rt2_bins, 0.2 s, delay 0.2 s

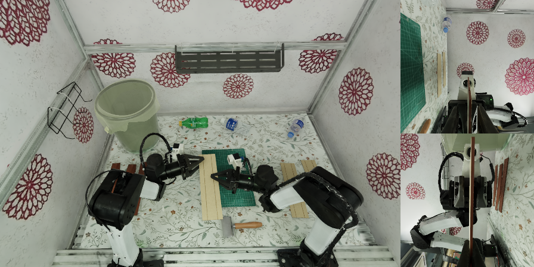R 269 1 170, 26 97 1, 0 1 -100, 2. L 343 48 170, 27 -96 0, 0 0 100, 22. Camera -104 68 878, 64 -3 -77, -7 -100 -2

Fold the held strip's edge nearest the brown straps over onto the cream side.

0 128 128 128 128 128 128 255 130 132 114 128 128 129 193
